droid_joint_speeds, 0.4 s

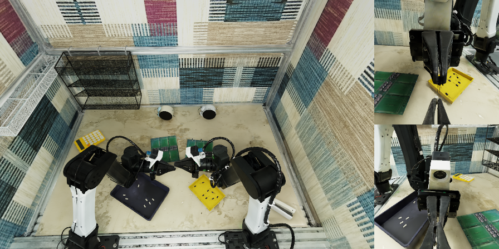R joints 24 106 30 72 -64 -1, 271 -27 137, 6 100 -3, 100 -6 -5, 4. L joints -26 120 39 75 70 1, 273 -3 97, -10 -99 -3, -99 10 9, 3. Camera -127 -61 884, 63 -1 -77, -3 -100 -1

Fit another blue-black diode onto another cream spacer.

[0.00, 0.00, 0.00, -0.02, 0.00, 0.00, 0.99, 0.00, -0.01, -0.01, -0.01, -0.01, 0.00, 1.00]
